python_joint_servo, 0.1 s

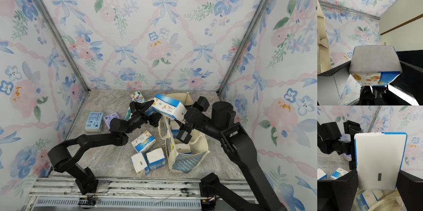R joints 28 51 74 -43 -18 -32, 214 -131 402, 64 70 -33, 76 -50 42, 52. L joints -45 94 46 82 20 -108, 270 -41 375, 32 -79 53, -12 52 85, 85. Camera -126 -51 867, 63 1 -77, 3 -100 1
right.servo_j([0.491, 0.889, 1.299, -0.758, -0.318, -0.567])
right.gripper.move(0.052)
left.servo_j([-0.777, 1.633, 0.805, 1.425, 0.346, -1.878])
left.gripper.move(0.085)

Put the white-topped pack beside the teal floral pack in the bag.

right.servo_j([0.491, 0.888, 1.300, -0.756, -0.317, -0.567])
right.gripper.move(0.011)
left.servo_j([-0.755, 1.614, 0.744, 1.466, 0.364, -1.880])
